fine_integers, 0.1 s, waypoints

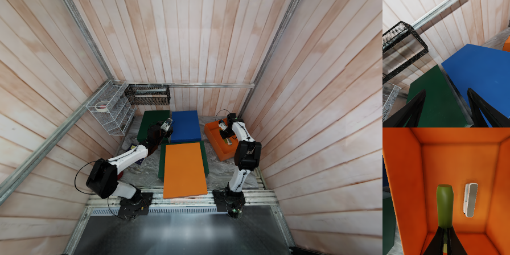R 410 -321 117, 24 10 -97, 33 -94 -1, 6. L 435 122 242, 94 -23 -23, -32 -82 -47, 73. Camera -118 -50 874, 64 -1 -77, -1 -100 0
40997,-32062,11662,-30185,-5129,-3873,604,43492,12182,24222,-21855,8542,-18320,7328

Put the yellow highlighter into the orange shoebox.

41041,-32577,2978,-30750,-5047,-1909,0,48153,12734,21934,-26327,3669,-16719,7336
